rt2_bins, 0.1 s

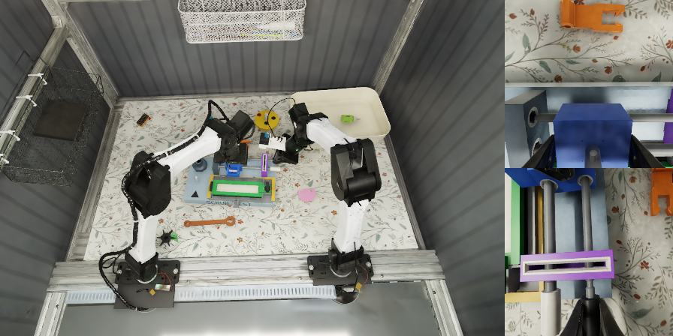R 366 -126 74, 2 52 -85, 99 -13 -5, 16. L 362 27 90, 26 -4 -96, -10 -100 1, 60. Camera -182 -48 959, 50 1 -86, -3 -100 -3

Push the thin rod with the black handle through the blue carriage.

0 127 122 128 125 129 127 222 128 128 128 128 128 128 98
